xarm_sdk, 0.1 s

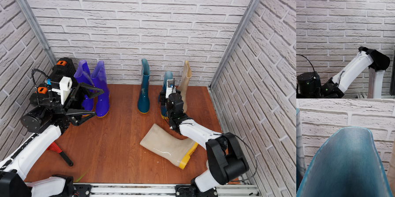R 465 -177 253, 99 2 -13, 3 -100 9, 61. L 198 115 472, -5 -97 24, -100 6 4, 93. Camera -111 -42 868, 64 -3 -77, 0 -100 4
right.set_servo_cartesian([464.5, -177.1, 253.0, 145.4, -80.6, 36.2])
right.set_gripper_position(553)
left.set_servo_cartesian([197.9, 115.2, 472.4, 8.7, -76.1, 78.2])
left.set_gripper_position(840)

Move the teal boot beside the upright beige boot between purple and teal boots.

right.set_servo_cartesian([448.1, -176.0, 300.9, 136.5, -82.5, 50.6])
right.set_gripper_position(185)
left.set_servo_cartesian([197.8, 115.2, 472.4, 8.2, -76.1, 78.6])
left.set_gripper_position(838)
